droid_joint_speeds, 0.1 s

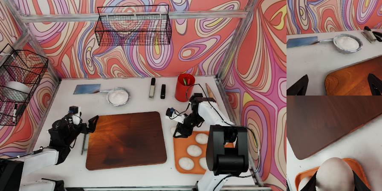R joints 0 100 69 -64 -29 -66, 291 -224 84, -6 48 -87, 90 -36 -26, 53. L joints -7 74 16 42 9 -2, 350 234 124, 92 -26 -29, -25 -96 9, 99. Camera -100 -99 854, 63 5 -78, 4 -100 -4

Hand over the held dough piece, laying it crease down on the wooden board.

[0.06, 0.04, 0.13, -0.13, -0.50, 0.55, 0.88, -0.10, 0.07, 0.02, 0.19, 0.49, -0.10, 0.00]
